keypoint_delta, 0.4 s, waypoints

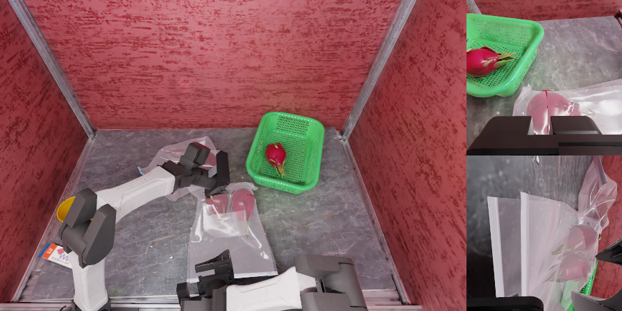R -4 821 260, -13 57 81, -14 -82 55, 73. L -16 778 481, 80 59 12, 8 10 -99, 0. Camera 886, 1 77 64, 100 -1 0

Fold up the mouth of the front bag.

R499430499493495503498501497 L493520496489512496488514496
